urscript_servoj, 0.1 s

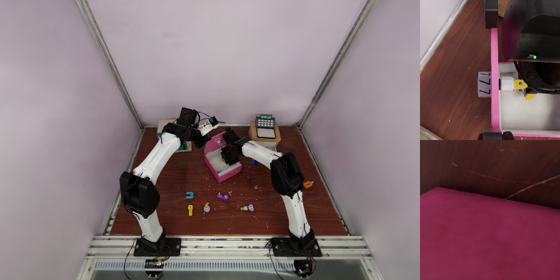R joints 34 127 101 -40 -4 93, 437 -15 42, 29 29 -91, -81 -44 -40, 20. L joints -21 102 102 -46 19 37, 428 80 251, 47 -54 -70, -85 -48 -21, 12. Camera -112 59 873, 64 1 -77, 0 -100 -2
servoj([0.5899, 2.2131, 1.7681, -0.6997, -0.0761, 1.6179]) # right
rq_move(203) # right
servoj([-0.3681, 1.7835, 1.7747, -0.8099, 0.3385, 0.6455]) # left
rq_move(224) # left

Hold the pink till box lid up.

servoj([0.5896, 2.2185, 1.7782, -0.7072, -0.0840, 1.6189]) # right
rq_move(134) # right
rq_move(255) # left
